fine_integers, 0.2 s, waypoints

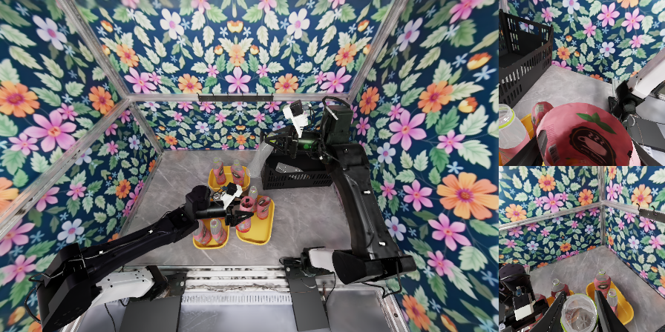R 316 -157 475, 43 89 -15, 88 -45 -16, 28. L 192 -70 251, 7 -97 -22, -96 -12 24, 63. Camera -56 -50 803, 63 -7 -78, -11 -99 0
31613,-15734,47493,-17109,-8880,-13246,2819,19180,-7036,25066,15440,-11237,9758,6310

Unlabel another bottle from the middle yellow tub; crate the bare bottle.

32745,-17332,48758,-16000,-9420,-14897,0,20826,-7210,25723,16668,-9800,11872,5928
